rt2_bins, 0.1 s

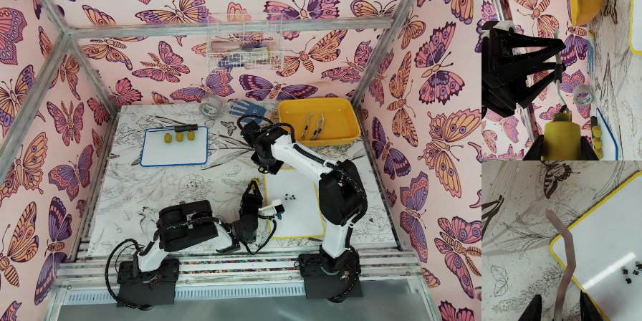R 333 -122 122, 26 -14 -95, -62 -78 -5, 33. L 253 -57 118, 99 -15 -1, 1 13 -99, 31. Camera -150 -9 974, 51 -1 -86, -4 -100 -1

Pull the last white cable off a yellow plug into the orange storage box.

0 129 129 128 129 127 127 255 128 127 128 128 128 128 255
